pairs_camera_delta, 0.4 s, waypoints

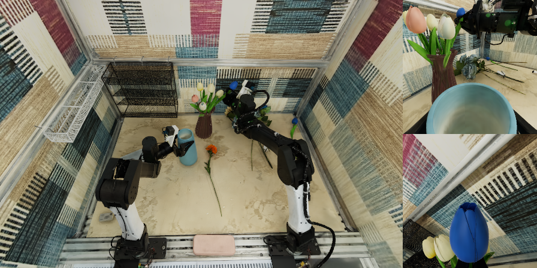R 134 -215 918, -26 -79 56, 71 23 66, 4. L -69 14 878, 81 -46 36, 58 63 -52, 77. Camera 884, 0 -62 -78

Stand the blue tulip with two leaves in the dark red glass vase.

R: position x=-44 y=-7 z=-35 rotation rx=+14.0 ry=+0.5 rz=-22.6 grip=-4 | L: position x=+0 y=+0 z=+0 rotation rx=+0.0 ry=-0.1 rz=+0.0 grip=-42
